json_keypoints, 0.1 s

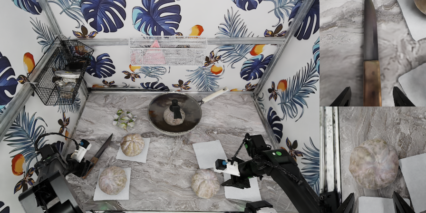R 144 -203 131, 10 54 -83, 99 -17 0, 52. L 281 396 58, 50 -29 -82, -49 -87 0, 57. Camera -99 67 864, 66 -4 -75, -7 -100 -1
{"right": {"points": [132.4, -268.4, 231.0, 108.2, -196.9, 130.9, 179.6, -209.3, 131.1]}, "left": {"points": [221.2, 430.5, 155.9, 262.1, 362.5, 57.9, 300.1, 429.7, 57.5]}}

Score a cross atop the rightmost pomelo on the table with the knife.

{"right": {"points": [132.4, -268.4, 231.0, 108.4, -197.0, 130.9, 179.4, -209.2, 131.1]}, "left": {"points": [227.3, 427.8, 130.7, 268.0, 359.8, 32.9, 305.7, 425.7, 32.2]}}
